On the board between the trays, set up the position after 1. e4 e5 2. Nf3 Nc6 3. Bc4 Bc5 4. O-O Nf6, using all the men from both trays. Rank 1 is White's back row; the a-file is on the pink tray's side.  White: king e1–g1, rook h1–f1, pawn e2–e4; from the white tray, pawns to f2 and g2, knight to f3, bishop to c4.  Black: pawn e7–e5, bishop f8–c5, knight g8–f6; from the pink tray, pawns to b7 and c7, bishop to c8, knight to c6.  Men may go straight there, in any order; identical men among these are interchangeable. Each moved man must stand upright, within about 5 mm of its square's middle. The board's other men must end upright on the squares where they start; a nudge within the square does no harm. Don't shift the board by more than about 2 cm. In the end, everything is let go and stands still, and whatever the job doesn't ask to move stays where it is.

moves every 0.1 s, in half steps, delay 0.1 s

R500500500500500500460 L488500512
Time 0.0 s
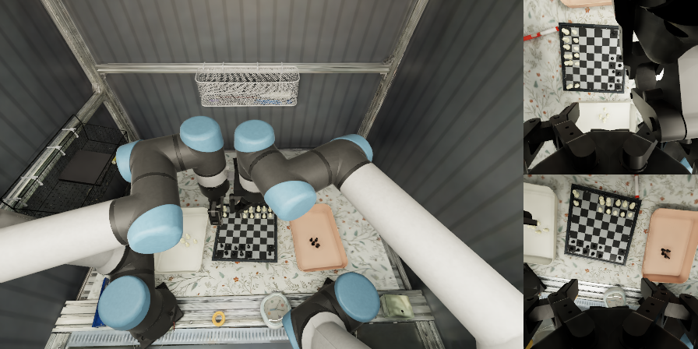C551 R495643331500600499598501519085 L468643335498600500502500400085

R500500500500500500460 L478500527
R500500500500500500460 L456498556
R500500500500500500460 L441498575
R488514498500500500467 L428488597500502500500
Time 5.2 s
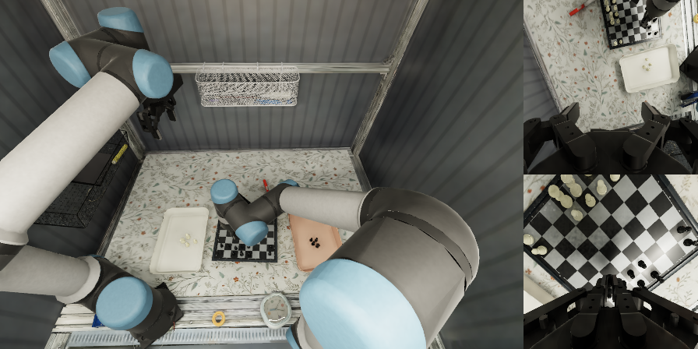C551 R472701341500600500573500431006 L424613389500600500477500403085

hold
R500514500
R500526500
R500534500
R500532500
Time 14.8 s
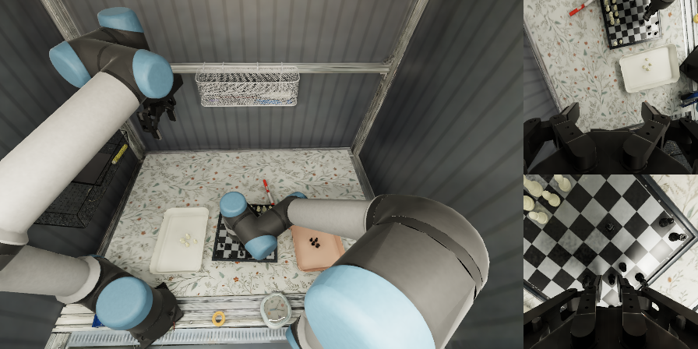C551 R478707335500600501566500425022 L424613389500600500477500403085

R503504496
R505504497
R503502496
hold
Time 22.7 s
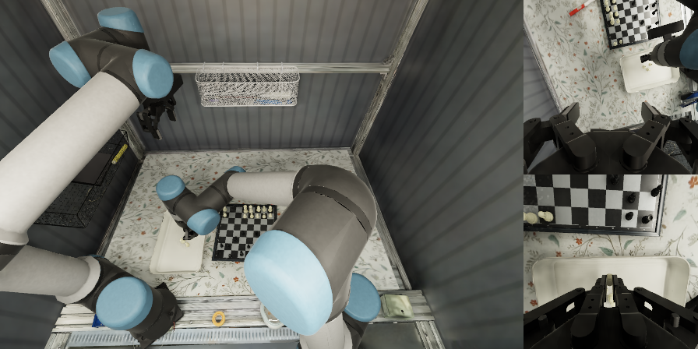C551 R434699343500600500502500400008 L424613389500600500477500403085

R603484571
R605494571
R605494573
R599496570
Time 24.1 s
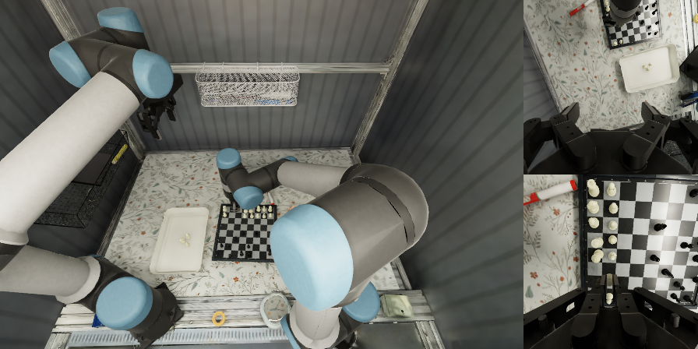C551 R472697369500600500502500400008 L424613389500600500477500403085

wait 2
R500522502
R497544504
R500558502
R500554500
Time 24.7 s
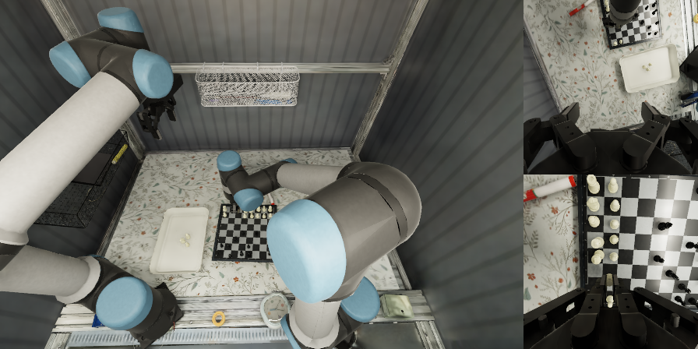C551 R472701369500600500502500400008 L424613389500600500477500403085

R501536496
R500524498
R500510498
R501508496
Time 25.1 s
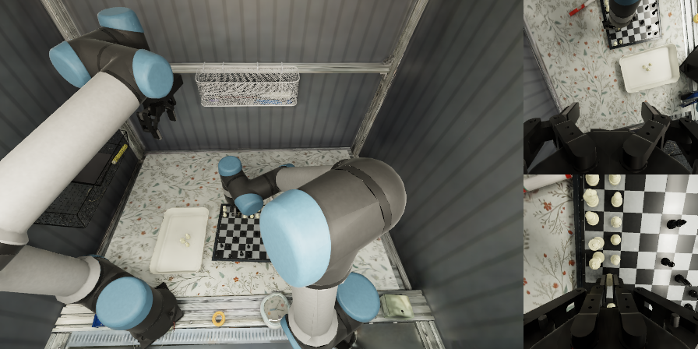C551 R472706369499600500502500400008 L424613389500600500477500403085

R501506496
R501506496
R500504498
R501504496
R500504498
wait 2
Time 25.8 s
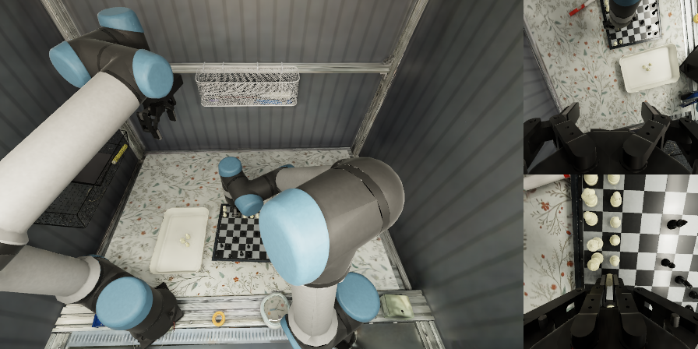C551 R472707369500600500502500400008 L424613389500600500477500403085

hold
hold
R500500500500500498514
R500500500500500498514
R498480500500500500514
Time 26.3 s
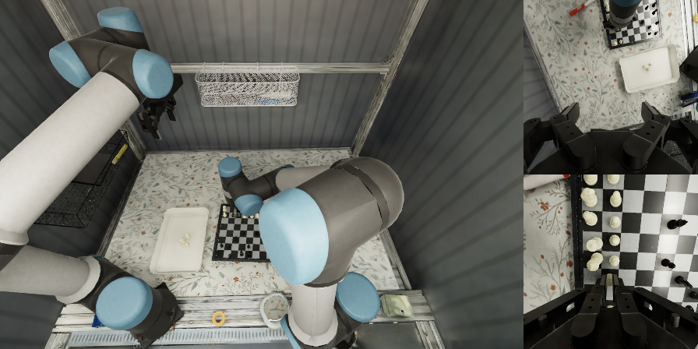C551 R472708369500600500502500400013 L424613389500600500477500403085

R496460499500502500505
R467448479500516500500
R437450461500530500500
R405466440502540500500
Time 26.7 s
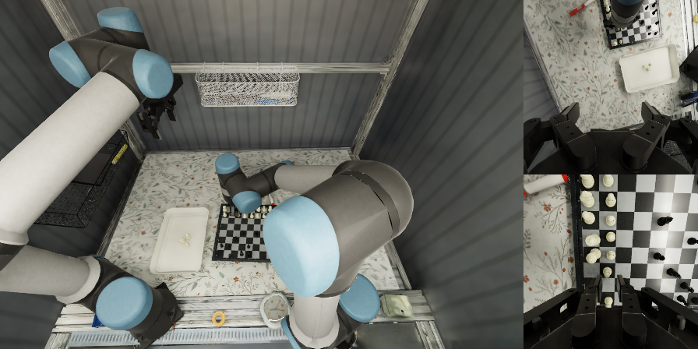C551 R471703368500600499500499400022 L424613389500600500477500403085

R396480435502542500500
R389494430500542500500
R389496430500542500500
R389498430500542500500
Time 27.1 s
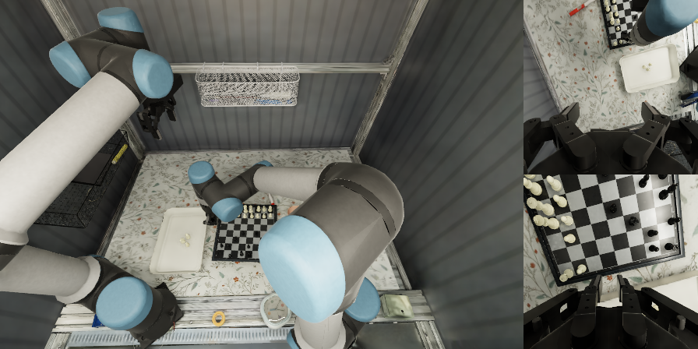C551 R451699355500600500471500404022 L424613389500600500477500403085

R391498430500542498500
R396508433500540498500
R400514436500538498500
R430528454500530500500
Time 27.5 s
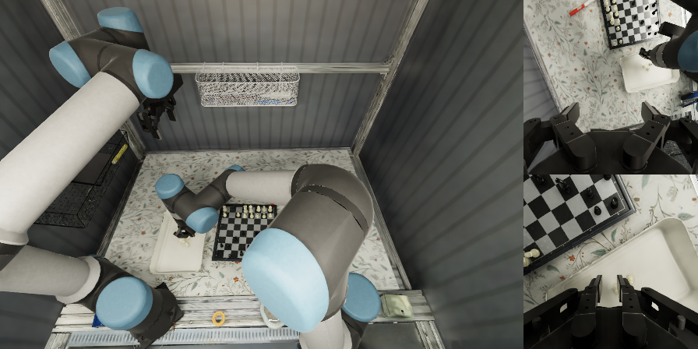C551 R431699342500600500448500415022 L424613389500600500477500403085

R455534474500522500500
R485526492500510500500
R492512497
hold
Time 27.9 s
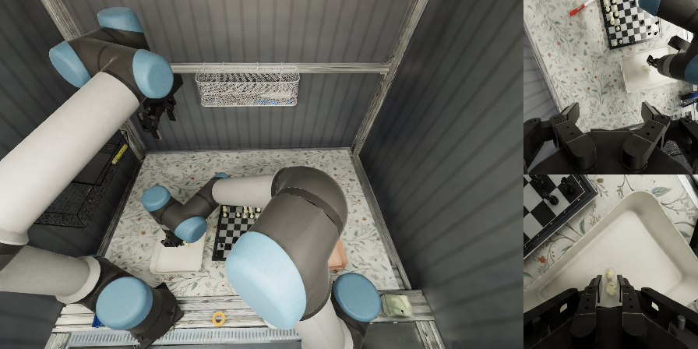C551 R424704338500600499438500422022 L424613389500600500477500403085

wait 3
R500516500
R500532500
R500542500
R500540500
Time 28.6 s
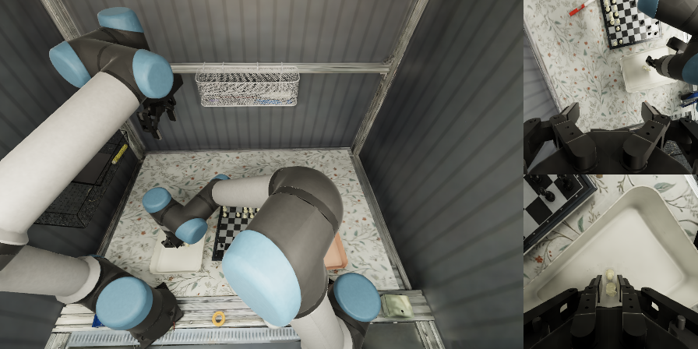C551 R423707338500600500438500422022 L424613389500600500477500403085

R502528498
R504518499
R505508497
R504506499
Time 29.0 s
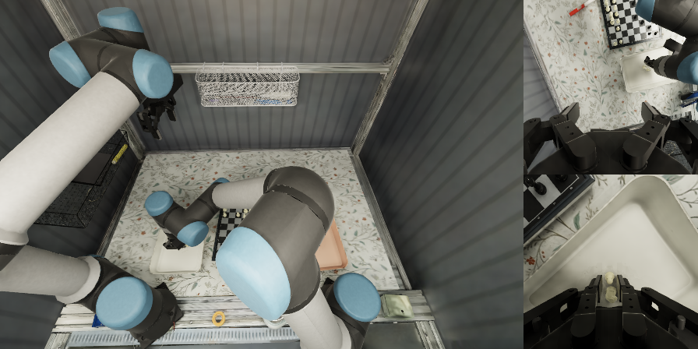C551 R423711338500600500438500422022 L424613389500600500477500403085

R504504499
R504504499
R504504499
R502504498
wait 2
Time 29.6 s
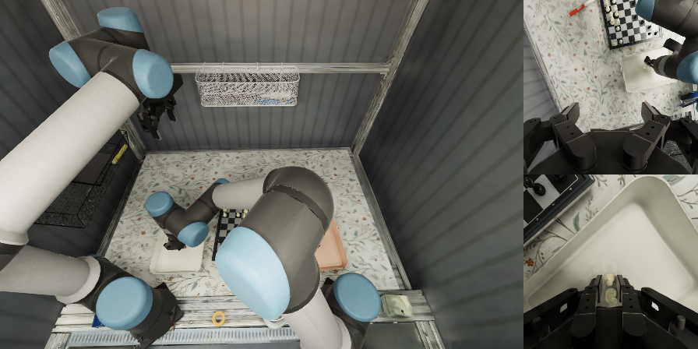C551 R423712338500600500438500422022 L424613389500600500477500403085

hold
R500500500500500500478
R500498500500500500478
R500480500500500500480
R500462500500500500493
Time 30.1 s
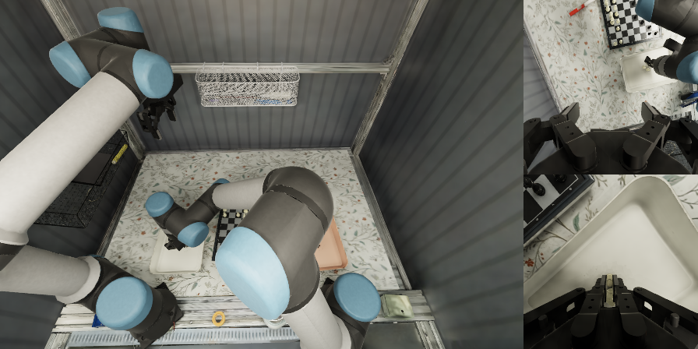C551 R424712338500600500438500422008 L424613389500600500477500403085

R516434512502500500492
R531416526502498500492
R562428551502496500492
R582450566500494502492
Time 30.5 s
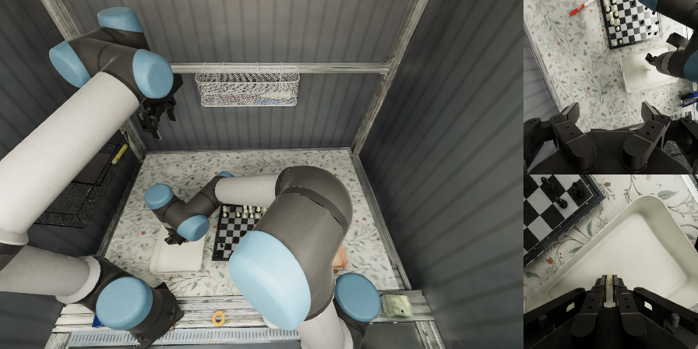C551 R427702340501600500438501421008 L424613389500600500477500403085

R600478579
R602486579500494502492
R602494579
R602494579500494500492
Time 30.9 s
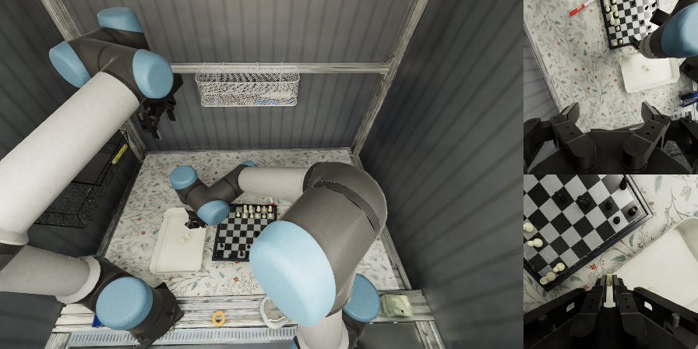C551 R445698353501600500441500419008 L424613389500600500477500403085

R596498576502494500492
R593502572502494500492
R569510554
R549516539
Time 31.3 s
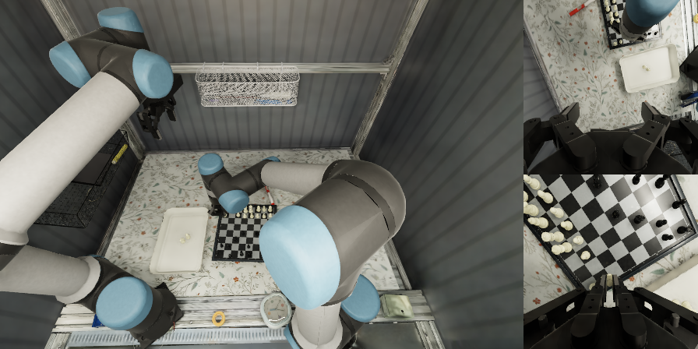C551 R461699366501600500444500417008 L424613389500600500477500403085

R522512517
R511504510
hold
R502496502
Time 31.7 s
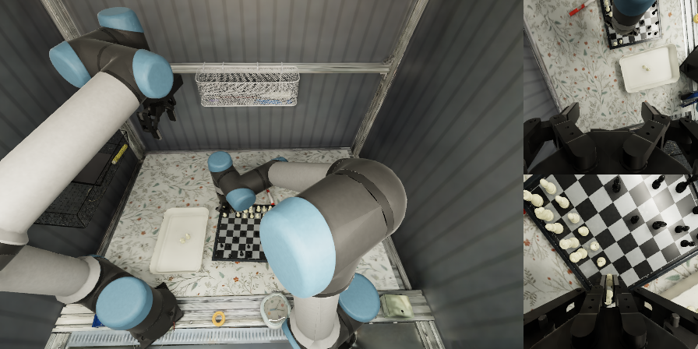C551 R466700369501600500444501417008 L424613389500600500477500403085

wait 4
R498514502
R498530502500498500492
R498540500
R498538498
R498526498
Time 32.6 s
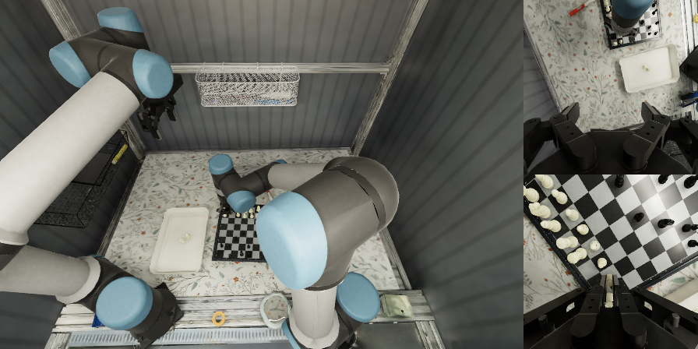C551 R466704369501600500445501417008 L424613389500600500477500403085

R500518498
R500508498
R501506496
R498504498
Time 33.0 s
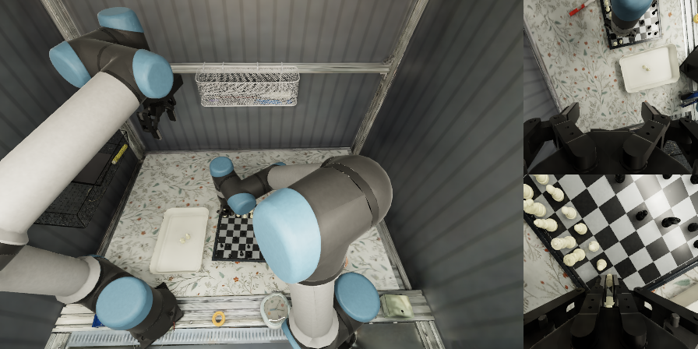C551 R466707370501600500445501417008 L424613389500600500477500403085

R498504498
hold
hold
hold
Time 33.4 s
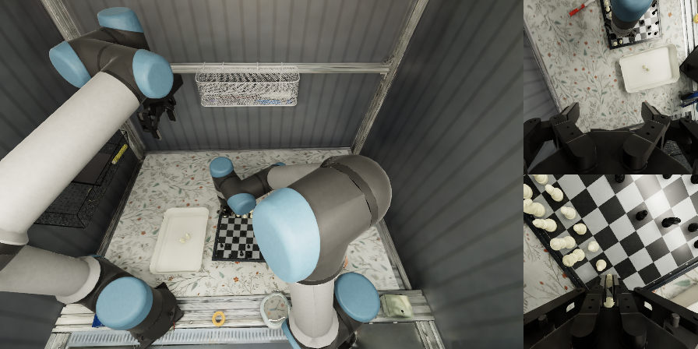C551 R466707369501600500445501417008 L424613389500600500477500403085

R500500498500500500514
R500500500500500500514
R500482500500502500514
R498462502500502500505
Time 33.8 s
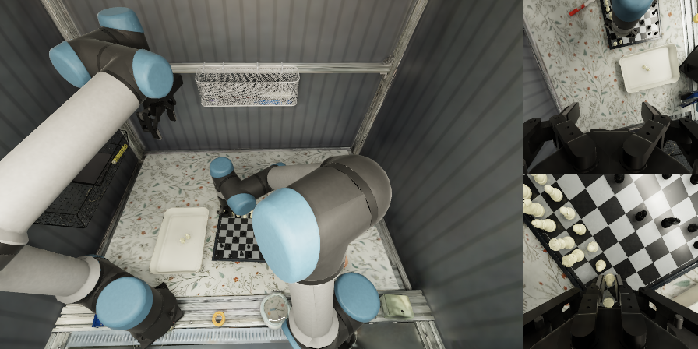C551 R466708369501600500445501417017 L424613389500600500477500403085

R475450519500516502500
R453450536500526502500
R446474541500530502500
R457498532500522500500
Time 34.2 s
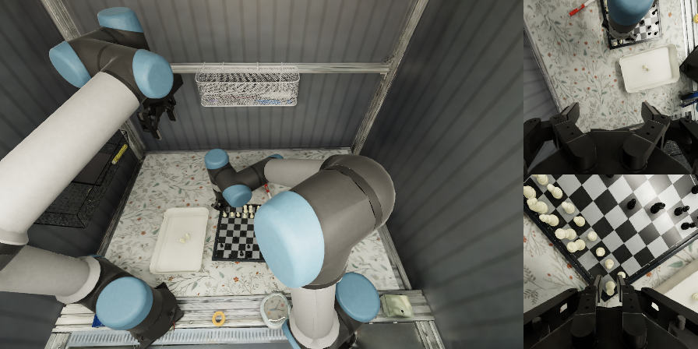C551 R462701372500600500438500422022 L424613389500600500477500403085

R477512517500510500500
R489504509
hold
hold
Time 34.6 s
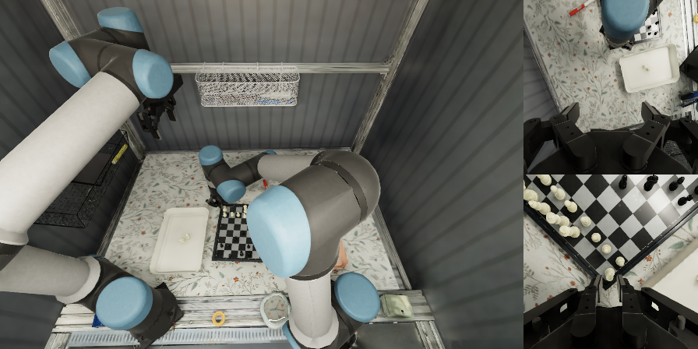C551 R457701376500600500431500428022 L424613389500600500477500403085

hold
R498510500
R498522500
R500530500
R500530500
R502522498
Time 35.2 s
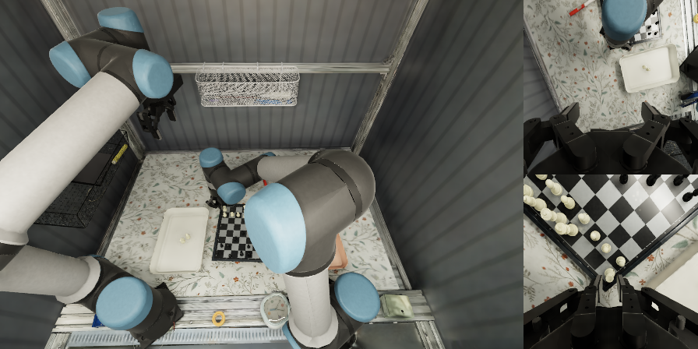C551 R457704376500600500431500427022 L424613389500600500477500403085

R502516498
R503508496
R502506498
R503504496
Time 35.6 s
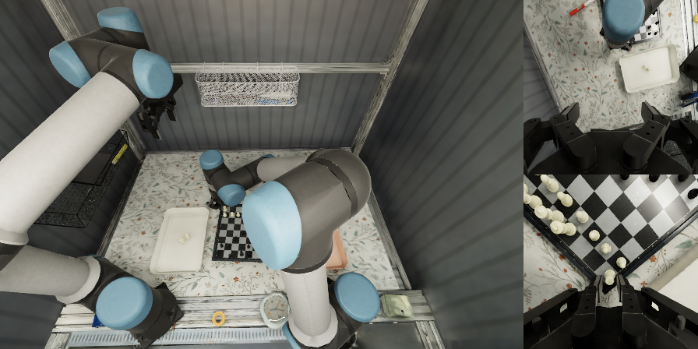C551 R457706376500600500431500427022 L424613389500600500477500403085

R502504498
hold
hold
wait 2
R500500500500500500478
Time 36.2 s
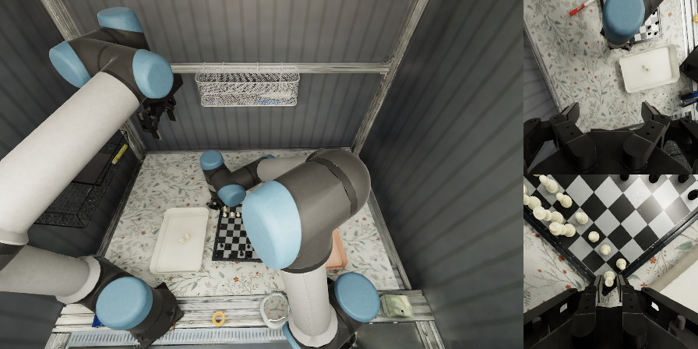C551 R457707376500600500431500427022 L424613389500600500477500403085

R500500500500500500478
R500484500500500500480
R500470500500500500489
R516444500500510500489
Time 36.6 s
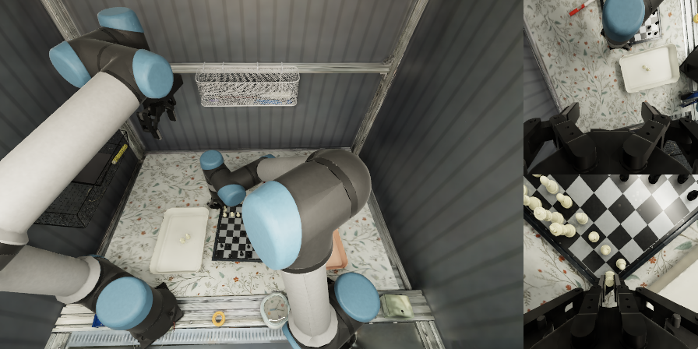C551 R457706376500600500431500427011 L424613389500600500477500403085

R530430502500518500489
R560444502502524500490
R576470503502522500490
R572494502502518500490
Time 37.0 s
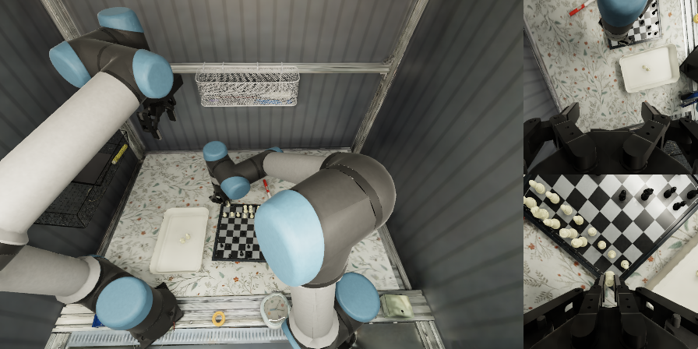C551 R464697376500600500424500435011 L424613389500600500477500403085

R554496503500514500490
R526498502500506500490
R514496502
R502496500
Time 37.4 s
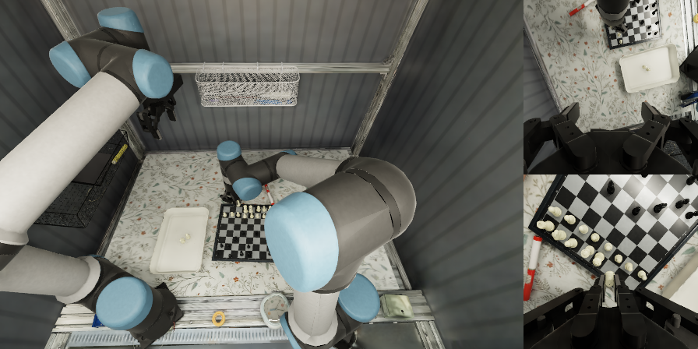C551 R472696376500600500420500440011 L424613389500600500477500403085

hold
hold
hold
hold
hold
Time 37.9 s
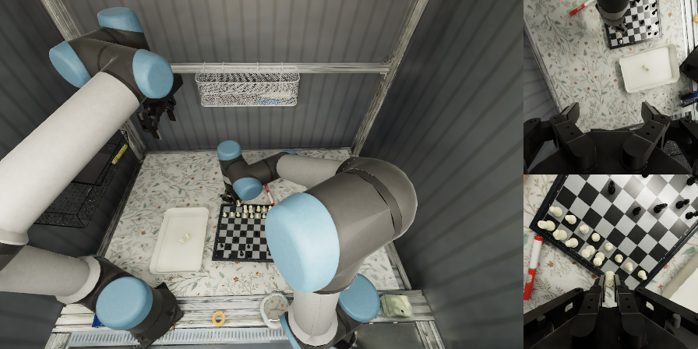C551 R473696376500600500420500440011 L424613389500600500477500403085

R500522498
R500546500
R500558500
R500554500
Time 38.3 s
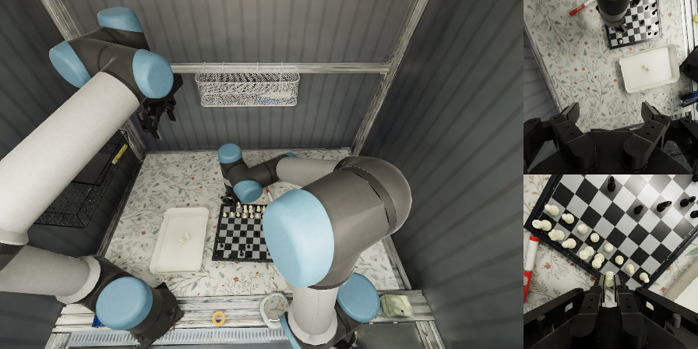C551 R473699376500600500420500440011 L424613389500600500477500403085

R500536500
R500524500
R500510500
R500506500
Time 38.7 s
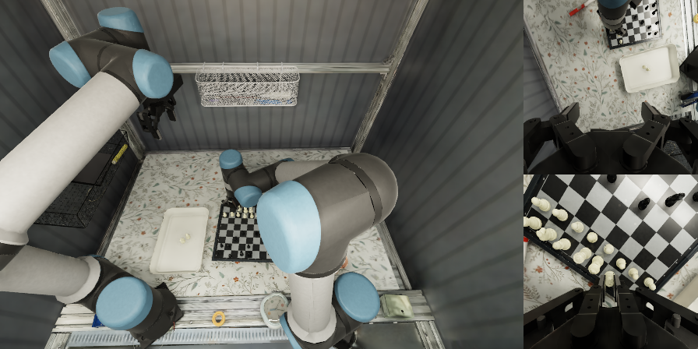C551 R473706376500600500420500440011 L424613389500600500477500403085

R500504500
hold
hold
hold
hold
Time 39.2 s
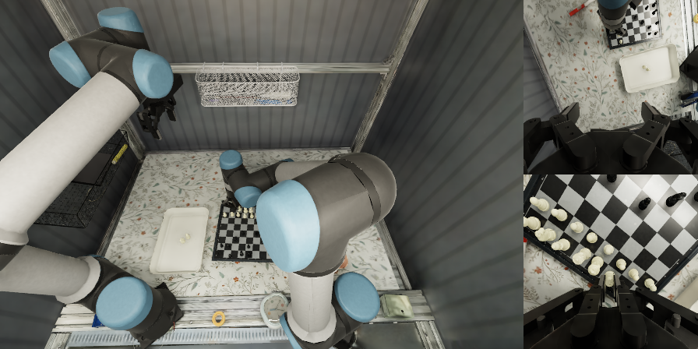C551 R473707376500600500420500440011 L424613389500600500477500403085

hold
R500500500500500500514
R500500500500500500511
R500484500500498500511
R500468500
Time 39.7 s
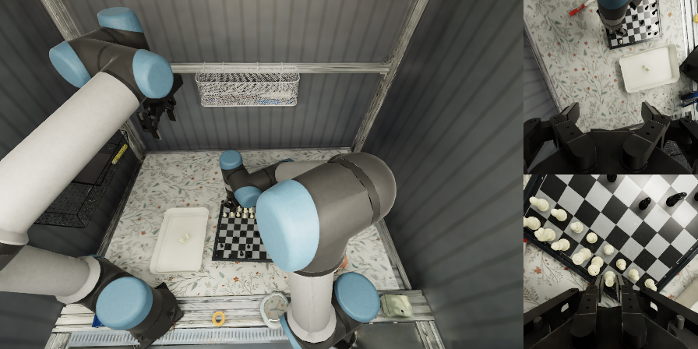C551 R473707376500600500420500440021 L424613389500600500477500403085

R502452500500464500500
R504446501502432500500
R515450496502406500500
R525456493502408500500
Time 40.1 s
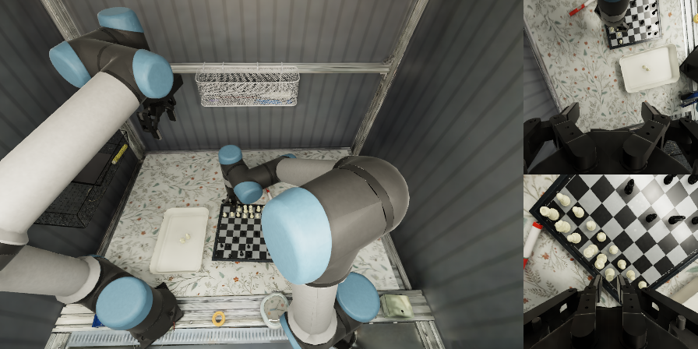C551 R473699376501600500438500422022 L424613389500600500477500403085

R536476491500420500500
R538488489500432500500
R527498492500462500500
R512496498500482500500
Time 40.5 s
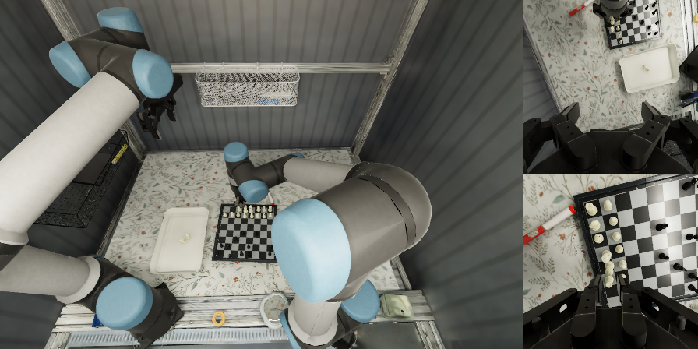C551 R479696374500600500481500402022 L424613389500600500477500403085

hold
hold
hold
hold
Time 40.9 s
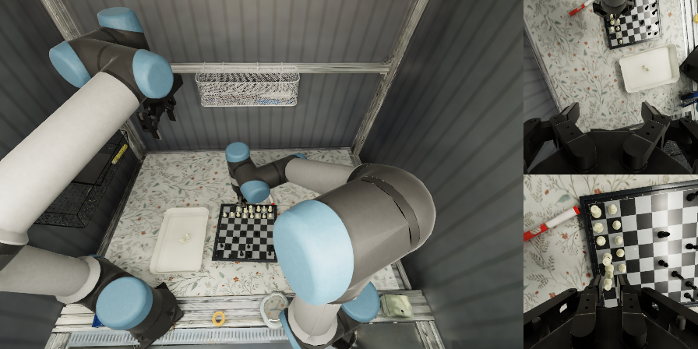C551 R479695374501600500485500401022 L424613389500600500477500403085

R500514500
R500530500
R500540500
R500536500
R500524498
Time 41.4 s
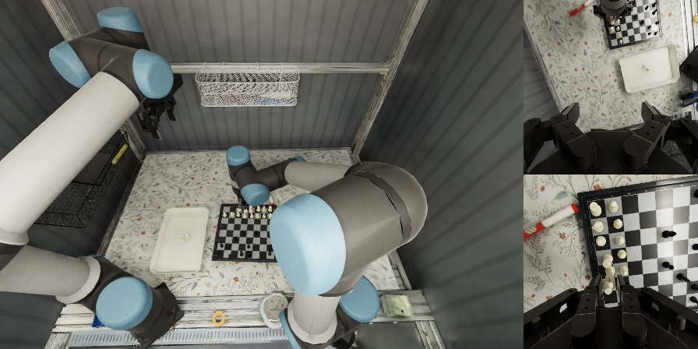C551 R479700374500600500485500401022 L424613389500600500477500403085

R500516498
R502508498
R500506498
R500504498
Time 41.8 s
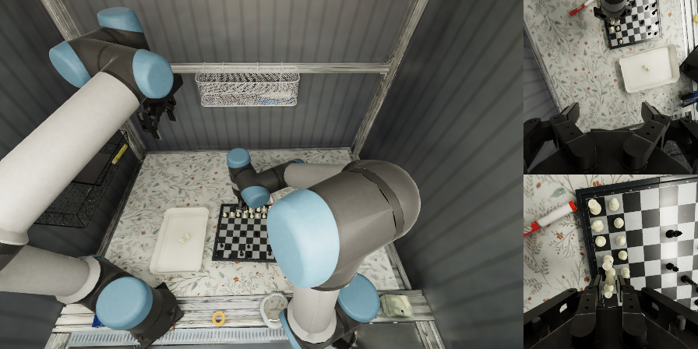C551 R479702374500600500485500401022 L424613389500600500477500403085

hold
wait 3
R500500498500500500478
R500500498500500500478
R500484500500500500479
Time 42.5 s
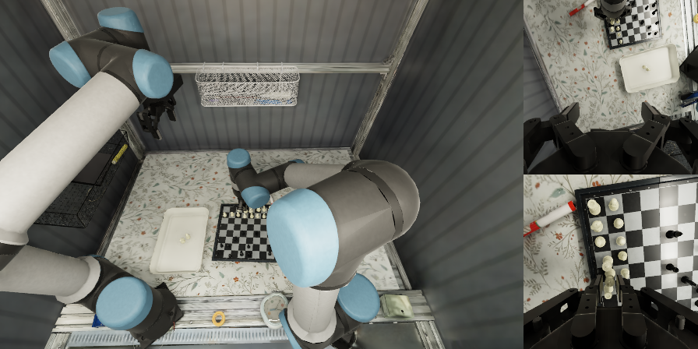C551 R480703374500600500485500401017 L424613389500600500477500403085

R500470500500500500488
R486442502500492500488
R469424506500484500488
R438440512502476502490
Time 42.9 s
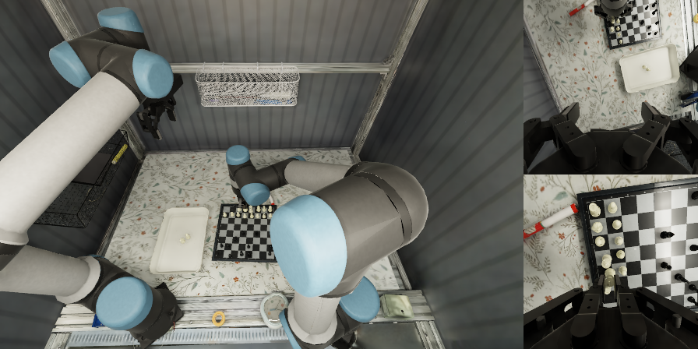C551 R479697374501600500487500401013 L424613389500600500477500403085

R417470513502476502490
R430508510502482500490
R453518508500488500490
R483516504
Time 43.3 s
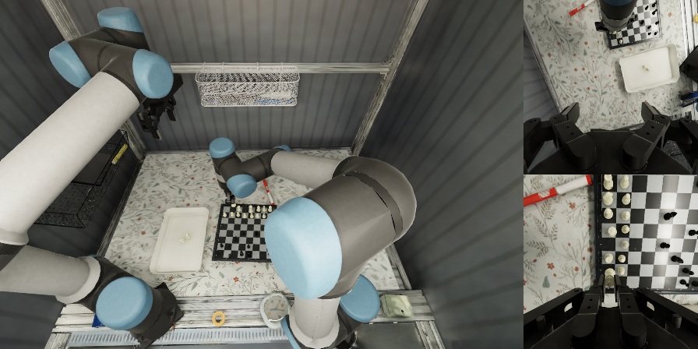C551 R467693375500600500500500400013 L424613389500600500477500403085

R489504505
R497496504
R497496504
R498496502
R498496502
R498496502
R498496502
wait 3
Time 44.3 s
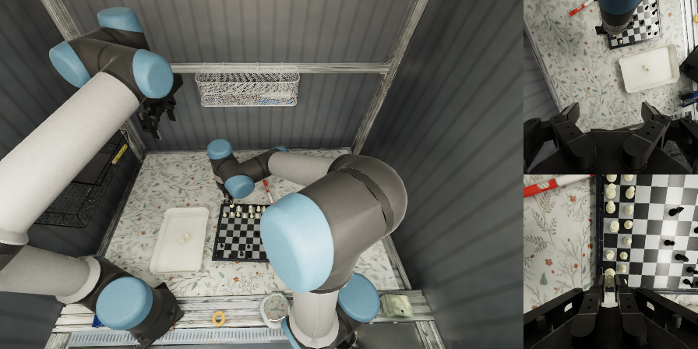C551 R465694376500600500502500400013 L424613389500600500477500403085

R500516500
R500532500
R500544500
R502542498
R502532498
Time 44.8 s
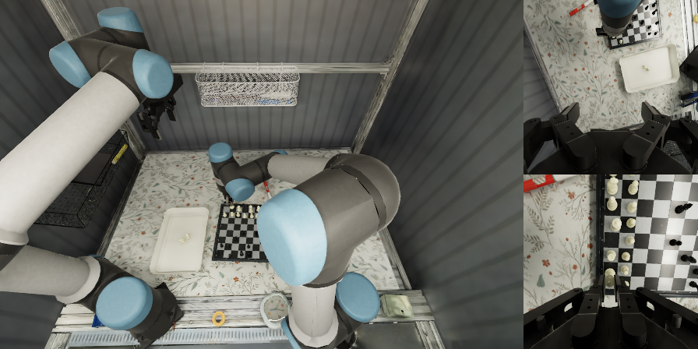C551 R465698376500600501502501400013 L424613389500600500477500403085

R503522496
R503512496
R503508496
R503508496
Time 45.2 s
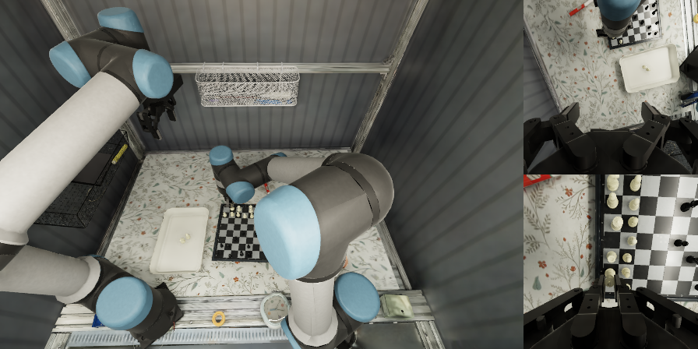C551 R465701376500600501502501400013 L424613389500600500477500403085

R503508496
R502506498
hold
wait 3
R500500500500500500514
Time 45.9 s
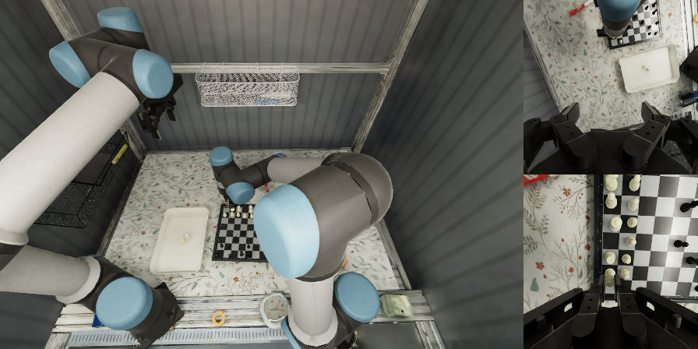C551 R465702376500600500502500400013 L424613389500600500477500403085

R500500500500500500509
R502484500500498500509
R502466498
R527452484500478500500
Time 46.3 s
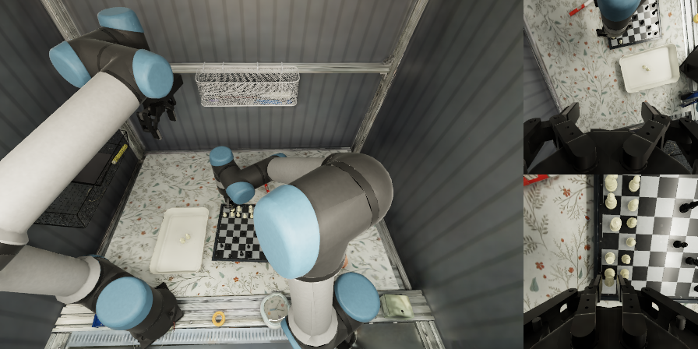C551 R465701376500600500503500400022 L424613389500600500477500403085

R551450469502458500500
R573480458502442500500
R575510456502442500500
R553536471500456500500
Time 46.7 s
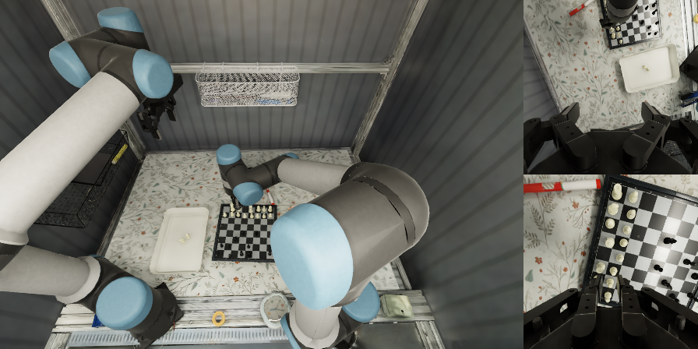C551 R474696370500600500527500404021 L424613389500600500477500403085

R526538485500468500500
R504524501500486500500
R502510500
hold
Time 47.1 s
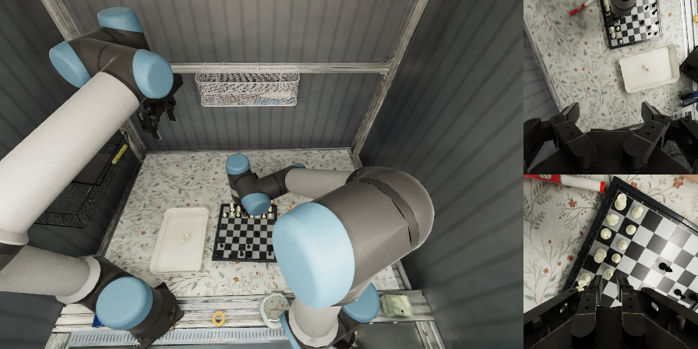C551 R479702367500600500545500410021 L424613389500600500477500403085

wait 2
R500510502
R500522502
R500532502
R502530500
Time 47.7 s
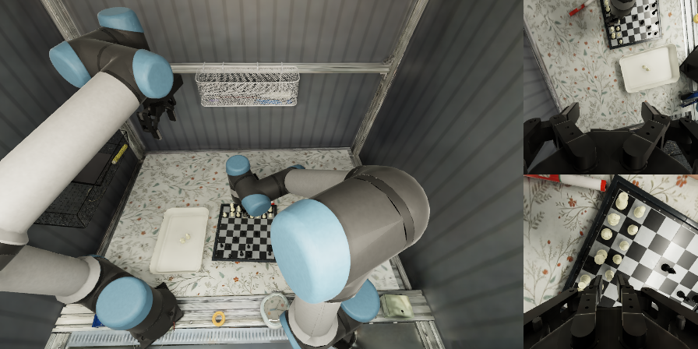C551 R479704367500600500544500410021 L424613389500600500477500403085

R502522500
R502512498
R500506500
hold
